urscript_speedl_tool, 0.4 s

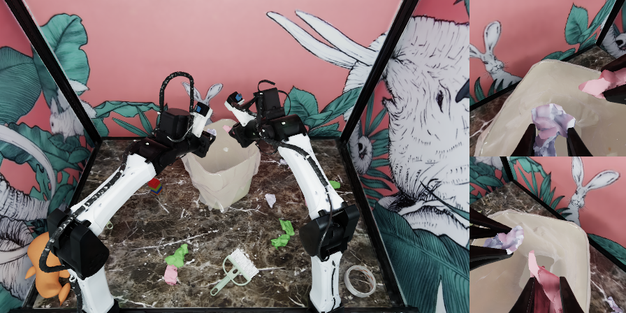R 3 589 583, -57 62 54, 69 0 72, 23. L -83 610 578, 47 52 71, 84 -1 -55, 29. Camera 912, 0 78 63, 100 0 0

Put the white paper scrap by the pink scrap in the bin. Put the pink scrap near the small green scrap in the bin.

speedl(in_tool([-0.001, -0.001, 0.000, 0.00, 0.00, 0.00]), a=5) # right
rq_move(209) # right
speedl(in_tool([0.000, 0.000, 0.000, 0.00, 0.00, 0.00]), a=5) # left
rq_move(195) # left
